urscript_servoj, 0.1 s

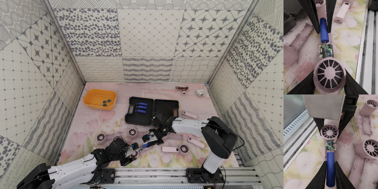R joints 46 101 55 -28 -41 -67, 162 14 57, -32 62 -72, 88 47 1, 18. L joints -52 47 7 -7 12 14, 111 106 31, 23 -66 -71, -94 -34 1, 58. Camera -120 62 886, 64 -1 -77, -1 -100 1
servoj([0.7979, 1.7607, 0.9621, -0.4813, -0.7129, -1.1718]) # right
rq_move(203) # right
servoj([-0.9028, 0.8170, 0.1143, -0.1233, 0.2117, 0.2508]) # left
rq_move(92) # left

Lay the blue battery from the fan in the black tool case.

servoj([0.7783, 1.6973, 1.0485, -0.6604, -0.7288, -1.1931]) # right
rq_move(242) # right
rq_move(131) # left
